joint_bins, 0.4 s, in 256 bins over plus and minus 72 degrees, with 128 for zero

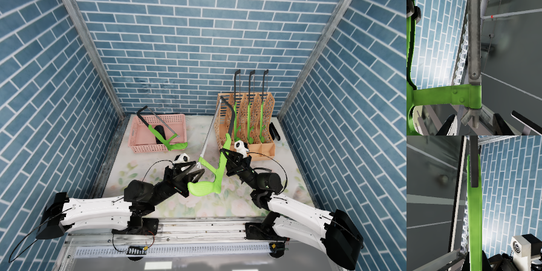R joints 46 57 23 68 -15 108, 185 -54 382, 37 75 54, 10 55 -83, 8. L joints -74 47 27 58 -4 -111, 91 37 424, 29 -74 61, 19 67 72, 38. Camera -148 34 882, 63 -2 -78, 3 -100 5

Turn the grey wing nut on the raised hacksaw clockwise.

129 128 128 128 129 128 0 127 127 128 127 128 128 94
